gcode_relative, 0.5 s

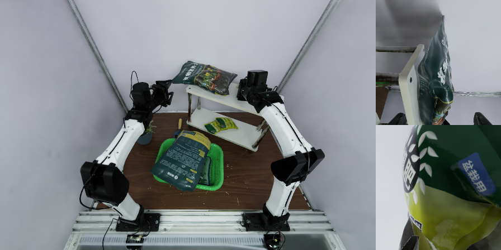R 561 -230 384, 92 -12 -38, -37 5 -93, 38. L 516 151 413, 85 -53 -3, 4 1 100, 65. Camera -49 62 792, 65 0 -76, 0 -100 -1

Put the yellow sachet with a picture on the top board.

T1 G91 G1 X-51.9 Y13.0 Z16.1 A0.1 B0.0 C0.4 S38.3
T2 G91 G1 X0.0 Y0.0 Z0.0 A0.0 B0.0 C0.0 S65.4
